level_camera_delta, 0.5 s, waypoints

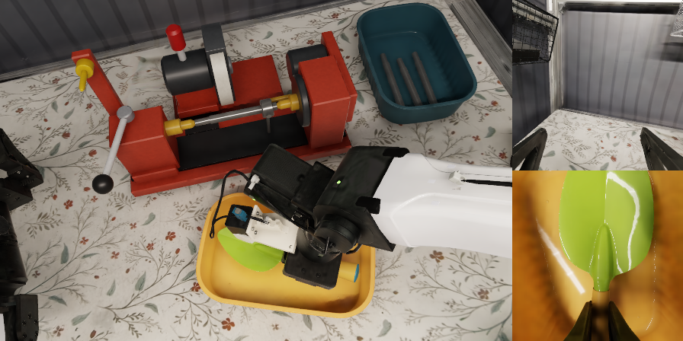R 23 570 164, -18 98 5, 29 1 96, 18. L -417 427 274, -42 -17 89, 91 -9 41, 93. Camera 625, -7 88 47, 100 8 0

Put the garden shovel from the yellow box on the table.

R537436519501505501487
